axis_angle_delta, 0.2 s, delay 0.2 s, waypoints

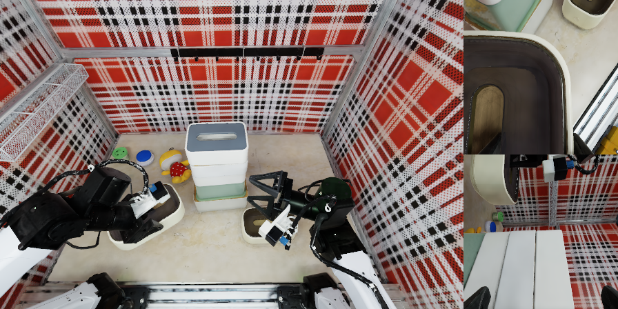R 209 -120 333, 33 94 -1, 3 0 100, 95. L 166 149 255, 30 -42 -86, -82 -57 -1, 49. Camera -53 -65 795, 64 0 -77, -1 -100 -1

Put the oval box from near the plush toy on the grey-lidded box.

right position: 0.1 0.2 -0.1; rotation: -0.12 -0.92 -0.37 3.1; gripper: 9.5
left position: -0.8 -1.6 3.4; rotation: -0.43 -0.44 -0.79 3.3; gripper: 0.7
